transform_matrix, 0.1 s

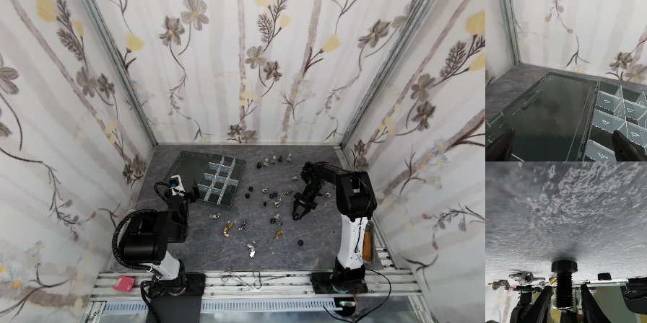R 270 -193 38, -49 37 -79, -62 -79 1, 27. L 377 323 132, 98 10 -16, 12 -98 12, 93. Camera -125 80 907, 63 -2 -77, -1 -100 2
right matrix: 0.616 -0.617 -0.489 0.270 -0.494 -0.787 0.371 -0.193 -0.614 0.013 -0.789 0.038; gripper: 0.027
left matrix: 0.148 0.121 0.982 0.377 0.141 -0.985 0.100 0.323 0.979 0.123 -0.162 0.132; gripper: 0.093

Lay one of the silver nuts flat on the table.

right matrix: 0.620 -0.621 -0.480 0.270 -0.491 -0.784 0.380 -0.193 -0.612 0.000 -0.790 0.071
left matrix: 0.147 0.121 0.982 0.377 0.141 -0.985 0.101 0.323 0.979 0.123 -0.162 0.132
